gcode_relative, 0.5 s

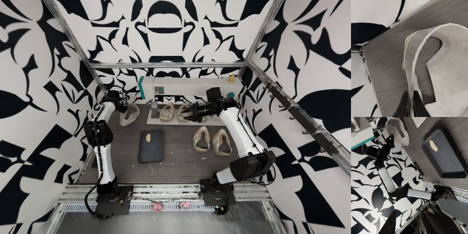R 316 -122 331, 20 85 -48, -57 -30 -76, 29. L 602 358 102, 53 7 -85, -41 -85 -33, 5. Camera -71 -41 802, 62 -5 -78, -7 -100 1

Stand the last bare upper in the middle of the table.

T1 G91 G1 X0.1 Y0.3 Z0.5 A-0.1 B0.1 C0.0 S29.9
T2 G91 G1 X-3.9 Y-0.2 Z17.1 A-0.2 B-0.8 C0.0 S0.0
